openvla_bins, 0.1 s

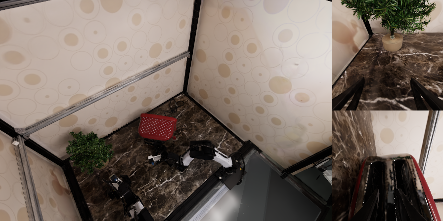R -79 247 1128, -68 -60 43, 6 -63 -78, 37. L -317 448 977, -71 -18 68, 65 -53 55, 95. Camera 1133, 1 -61 -80

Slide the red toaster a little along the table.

128 134 123 128 128 128 99 128 128 128 128 128 128 255
